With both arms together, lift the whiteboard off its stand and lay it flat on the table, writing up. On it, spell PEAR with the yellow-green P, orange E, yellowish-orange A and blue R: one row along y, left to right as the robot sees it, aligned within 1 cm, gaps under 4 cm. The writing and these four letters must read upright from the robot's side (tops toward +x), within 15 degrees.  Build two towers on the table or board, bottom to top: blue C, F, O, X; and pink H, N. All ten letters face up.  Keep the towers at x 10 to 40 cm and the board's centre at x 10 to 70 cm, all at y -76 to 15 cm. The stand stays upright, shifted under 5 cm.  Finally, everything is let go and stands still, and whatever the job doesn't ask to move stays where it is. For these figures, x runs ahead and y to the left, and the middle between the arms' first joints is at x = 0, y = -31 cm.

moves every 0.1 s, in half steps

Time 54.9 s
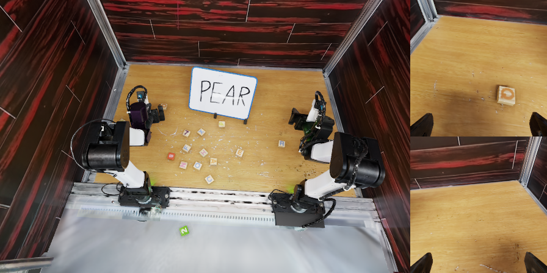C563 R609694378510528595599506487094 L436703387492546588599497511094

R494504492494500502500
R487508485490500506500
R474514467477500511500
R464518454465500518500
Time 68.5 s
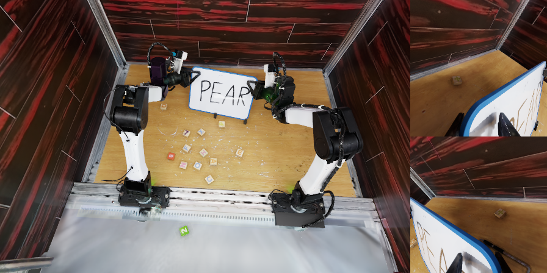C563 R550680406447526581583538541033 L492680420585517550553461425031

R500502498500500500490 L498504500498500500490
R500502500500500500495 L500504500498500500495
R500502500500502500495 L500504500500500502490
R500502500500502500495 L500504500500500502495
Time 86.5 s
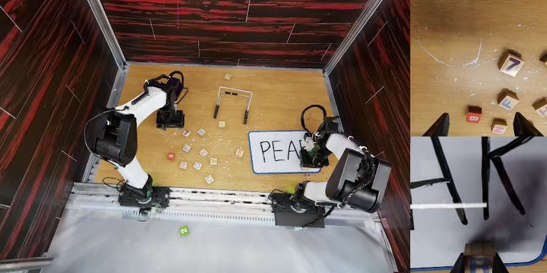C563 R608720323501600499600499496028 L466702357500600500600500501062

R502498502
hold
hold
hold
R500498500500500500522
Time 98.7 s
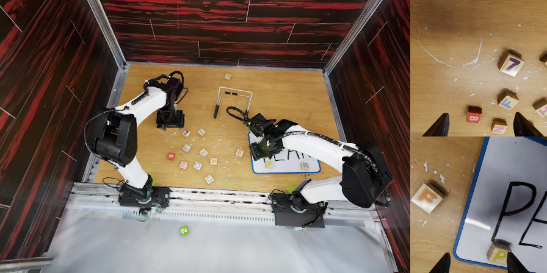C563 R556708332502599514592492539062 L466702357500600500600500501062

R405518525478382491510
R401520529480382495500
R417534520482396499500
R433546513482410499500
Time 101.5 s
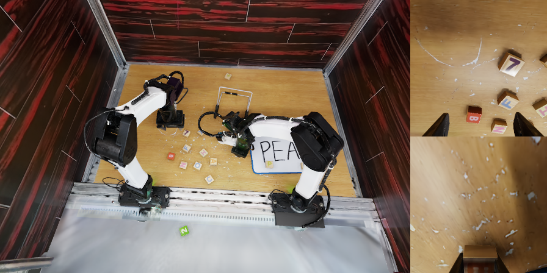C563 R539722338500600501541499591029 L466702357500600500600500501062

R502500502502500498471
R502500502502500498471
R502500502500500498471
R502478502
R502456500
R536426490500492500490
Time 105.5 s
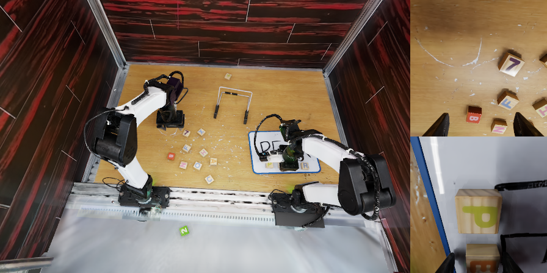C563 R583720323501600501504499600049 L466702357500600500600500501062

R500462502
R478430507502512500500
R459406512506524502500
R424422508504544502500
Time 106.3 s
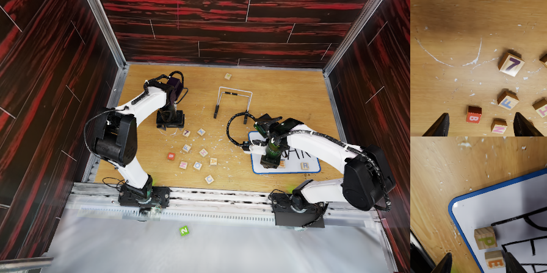C563 R562708323503600499534500594054 L466702357500600500600500501062

R375492518506614502500
R363492523508618504500
R357492523508622506500
R355494523510620505500
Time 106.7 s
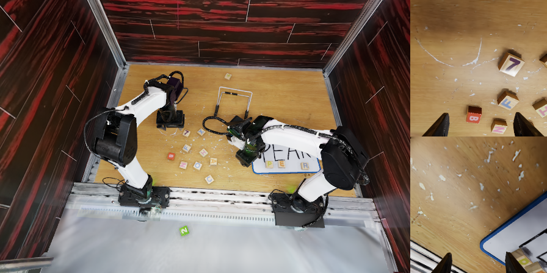C563 R541708324504600498575499566054 L466702357500600500600500501062

R357494521510618505500
R365494519508608506500
R375496516506600506500
R396502511506584504500
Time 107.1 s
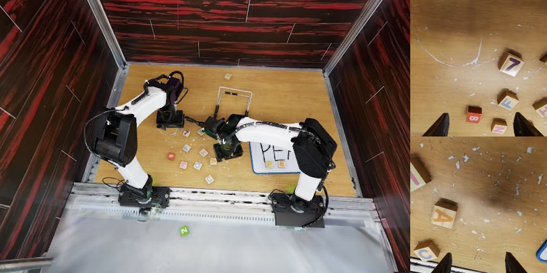C563 R520709326501600498597500524054 L466702357500600500600500501062

R410508508504572502500
R438518507504554500500
R456526508504540500500
R474524507506526500500
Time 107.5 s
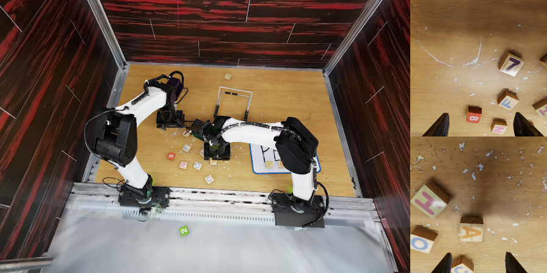C563 R512712326502600497600498500054 L466702357500600500600500501062

R478518509506516502500
R478508509508508506500
R481502511508506506500
R482502509508504504500
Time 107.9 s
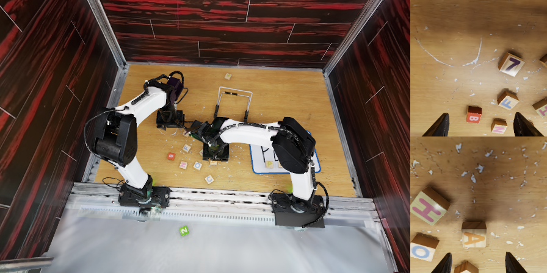C563 R511714326501600497600498496055 L466702357500600500600500501062

R486502507506502502500
R486502507506502502500
R486502507506502502500
R488502507506502502500
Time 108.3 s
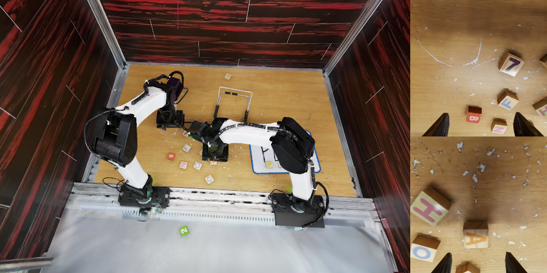C563 R510714326501600497600499495055 L466702357500600500600500501062

R490498508506502502500
R495496510506500502500
R496496508
R500498506
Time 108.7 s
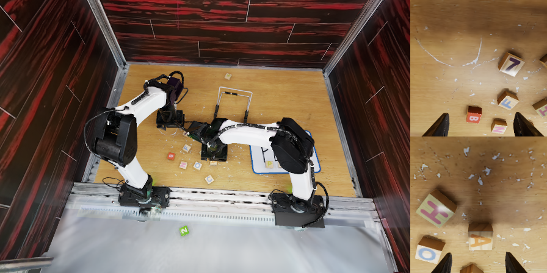C563 R509714327500600499600500495055 L466702357500600500600500501062

hold
hold
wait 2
R502512500500502500500
R502526502
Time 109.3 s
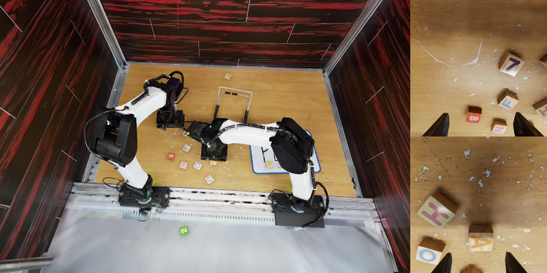C563 R509714327500600500600500495055 L466702357500600500600500501062

R504536502
R510544498498504498500
R514544495498504496500
R512536495
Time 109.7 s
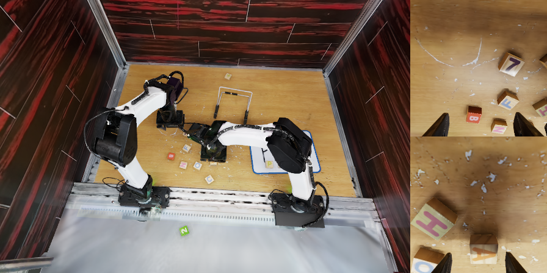C563 R508718328499600501600501494055 L466702357500600500600500501062

R510526498
R512518497
R514516495
R516516495496502496500
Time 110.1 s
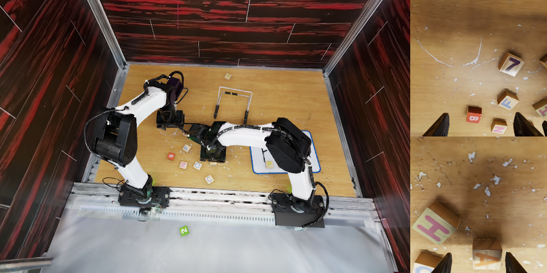C563 R507719328498600502600502494055 L466702357500600500600500501062

R516516493496502494500
R516514493496502494500
R514512493
R510508496
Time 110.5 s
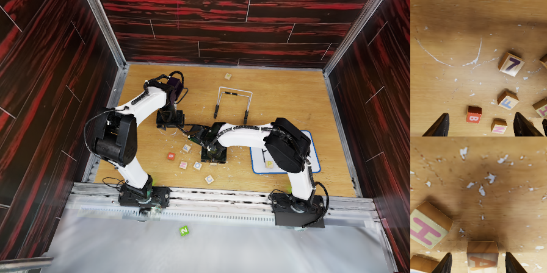C563 R509721327500600501600500494055 L466702357500600500600500501062

R506504496
hold
R502500498500500500460
R502500498500500500460
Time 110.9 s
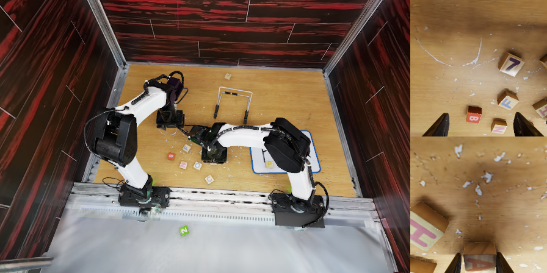C563 R509721327500600500600500493032 L466702357500600500600500501062

R502500500500500500464
R500498500500500500473
R500498500500500500473
R500498500500500500473
R500478500
R500458500
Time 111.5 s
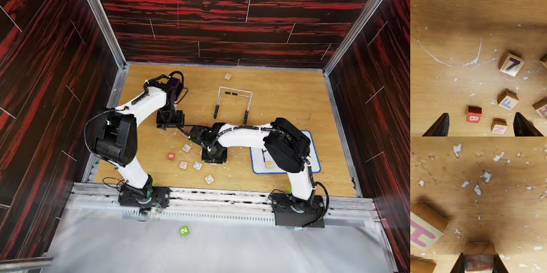C563 R510721327501600500600499493028 L466702357500600500600500501062

R532426498500484500490
R558394499502470504490
R606402501502442506490
R648430497502420506490
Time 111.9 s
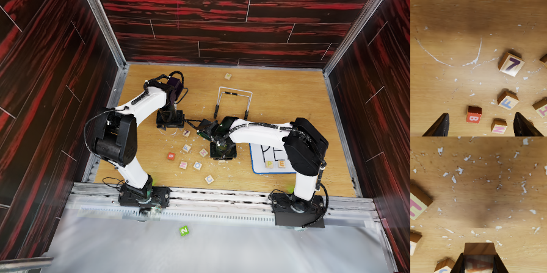C563 R518712327501600500600499503028 L466702357500600500600500501062

R670470492502400500490
R666490490502388500490
R646492495502382504490
R632488501504380508490
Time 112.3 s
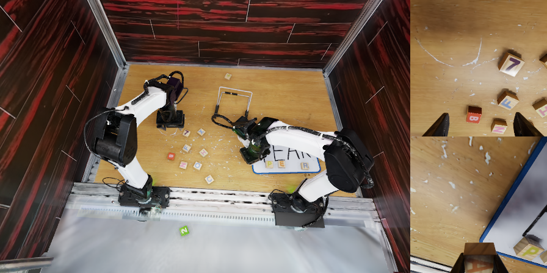C563 R551710324504600498587498549028 L466702357500600500600500501062

R622488504504382508490
R620490502504384506490
R616492498504388504490
R616492496504392504490
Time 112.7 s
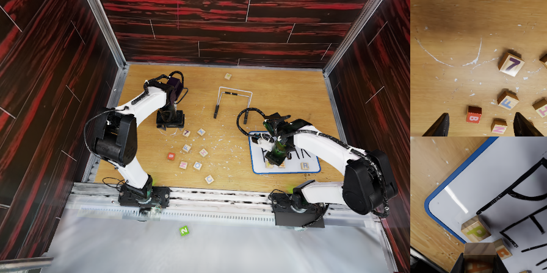C563 R573710324502600500558499582028 L466702357500600500600500501062

R612496494502398502490
R610500495502402502490
R590518494502412500490
R572532494502420502490
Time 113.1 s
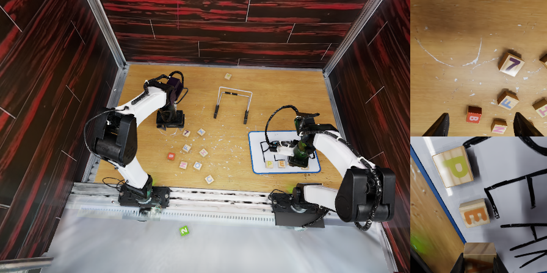C563 R592712322502600499527501596028 L466702357500600500600500501062

R536536502504438502490
R515532513508456502490
R501524520508472502490
R497518520510482501490
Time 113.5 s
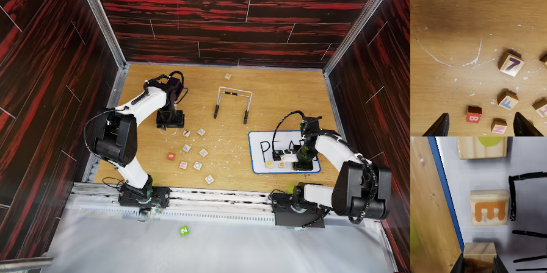C563 R596718321502600498509502600027 L466702357500600500600500501062

R497512518508488502490
R497508514508492502490
R497504512506494502490
R497504510504494502490
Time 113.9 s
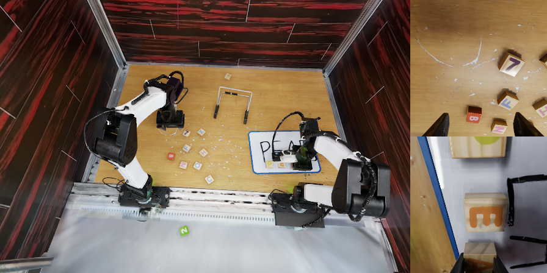C563 R596719322502600500507500600027 L466702357500600500600500501062

R496500508504494502490
R496500506504494502490
R496498506504494502490
R496496506504494502490
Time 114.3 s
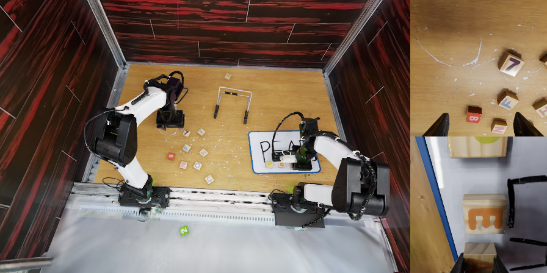C563 R596720322502600500506500600027 L466702357500600500600500501062

R496496506
R496496506
R496496504
R496498504
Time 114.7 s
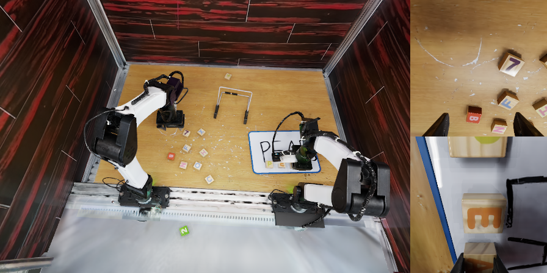C563 R596720323502600501504499600027 L466702357500600500600500501062

R496498502
R496500502
hold
hold
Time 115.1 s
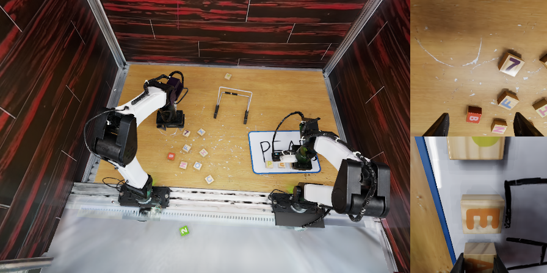C563 R596720323502600502504498600028 L466702357500600500600500501062

hold
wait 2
R500500500500502500523
R500500500500502500523
R500500500500502500520
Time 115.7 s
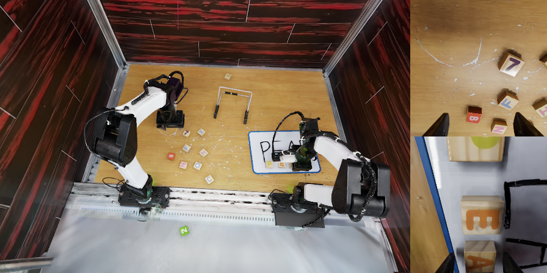C563 R596720323501600502504498600049 L466702357500600500600500501062

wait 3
R500480500
R500460500
R502408498500514500500
R504368494498528500500
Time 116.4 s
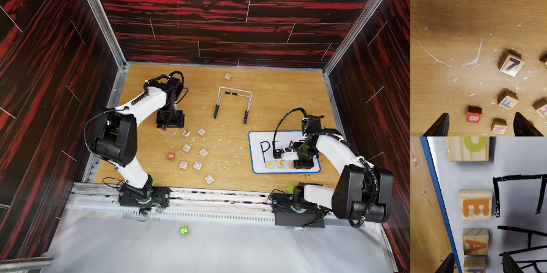C563 R596712325502600505507495600049 L466702357500600500600500501062

R515340473494550502500
R523336447488568505500
R544358410482582505500
R552378387480586507500
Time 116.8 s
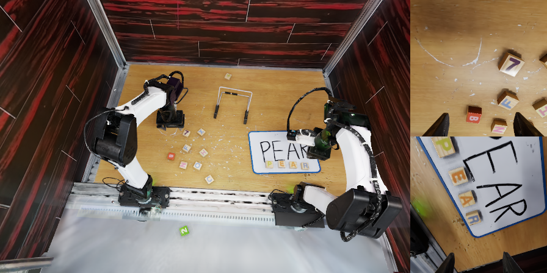C563 R602685323503599510540490591049 L466702357500600500600500501062

R558418377480580507500
R554446383482570509500
R549476395484558509500
R547488408488548509500
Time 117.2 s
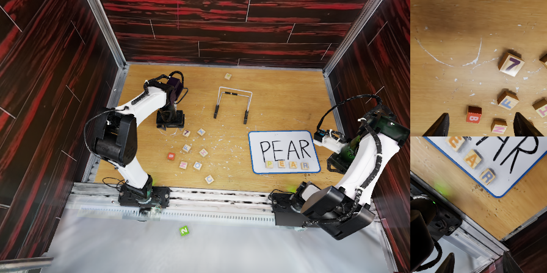C563 R613677306503600502577496564049 L466702357500600500600500501062

R548492418494542504500
R550492423498540502500
R554492421498542502500
R560492419498546502500
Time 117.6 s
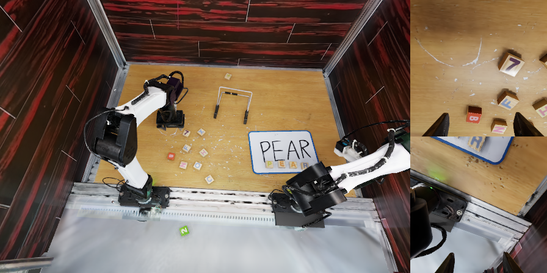C563 R622676292503600500593498536049 L466702357500600500600500501062

R569494406500556502500 L502502492
R577496398500562500500 L505504484500502500500
R584496378500574496500 L512508459500508502500
R587494363498582494500 L519510439500510500500
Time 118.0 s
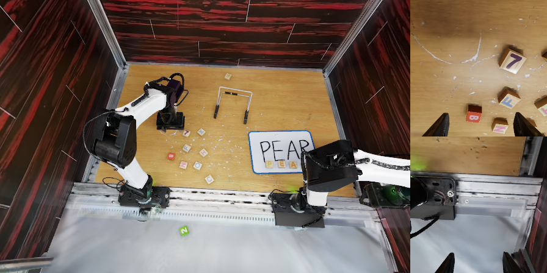C563 R634676274499600500600501494049 L466703354500600500600500499062

R577492348498588492500 L528514420500516500500
R566494339496592494500 L530514412502518500500
R532496334496594496500 L530516414502518500495
R506496332496594496500 L528516419502516500495
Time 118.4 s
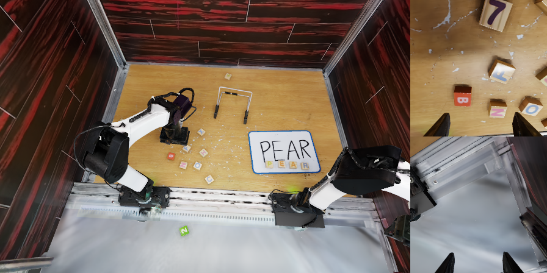C563 R642676248500600500584500446049 L471705339500600500599500486059

R474514347496590498500 L524518429502512502490
R459532362498584498500 L523520435500510502492
R465568404498572500500 L517522445500508502500
R500500500500500500500 L500500500500500500500
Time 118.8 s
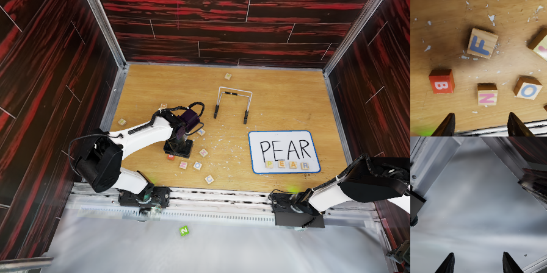C563 R637679233500600500561500421049 L475708328500600499597499477050

R500500500500500500500 L500500500500500500500
R509478522498484500500 L500496506
R498482508498494498500 L504500496
R498488500 L504500498
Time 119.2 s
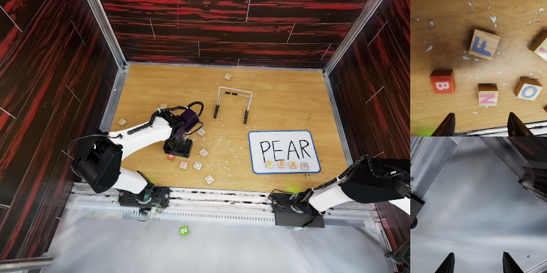C563 R638679234500600500562500422049 L475708329501600500598499478050

R498488500
R498488500
R490492506
R485496515
R468504532
R452516546
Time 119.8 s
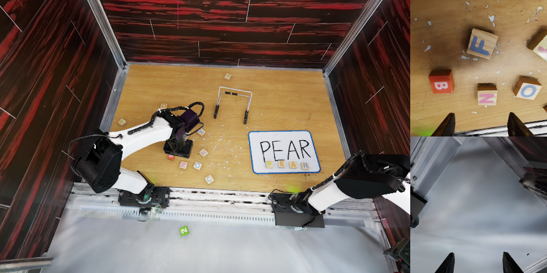C563 R636678237501600499563498422049 L475708329501600500597499477050

R448524549
R454522544
R462522536
R468522532
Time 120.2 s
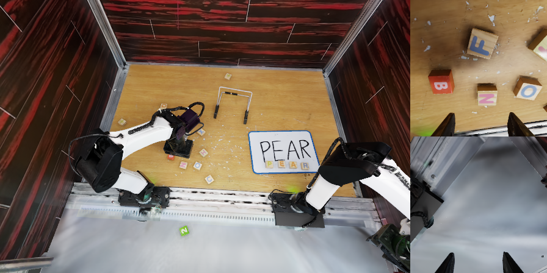C563 R628680245501600499563499423049 L475708329501600499597499477050

R473520523
R479516519
R485514513
R488514509
